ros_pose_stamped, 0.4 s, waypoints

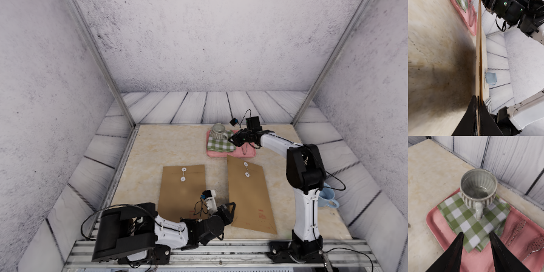R 543 -106 93, 54 50 -68, 67 -74 -1, 41. L 156 -56 104, 64 -70 -31, 0 -41 91, 1. Camera -61 60 802, 66 0 -75, 0 -100 -1
right_pose: {position: {x: 0.5434, y: -0.1064, z: 0.0933}, orientation: {x: -0.856, y: -0.328, z: -0.371, w: 0.150}}
right_gripper: {position: 0.0413}
left_pose: {position: {x: 0.1559, y: -0.0559, z: 0.1036}, orientation: {x: 0.789, y: 0.185, z: 0.289, w: 0.509}}
left_gripper: {position: 0.0007}

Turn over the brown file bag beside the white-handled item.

right_pose: {position: {x: 0.5554, y: -0.0982, z: 0.0808}, orientation: {x: -0.858, y: -0.322, z: -0.372, w: 0.148}}
right_gripper: {position: 0.0416}
left_pose: {position: {x: 0.1547, y: -0.0557, z: 0.0982}, orientation: {x: 0.794, y: 0.183, z: 0.287, w: 0.504}}
left_gripper: {position: 0.0164}
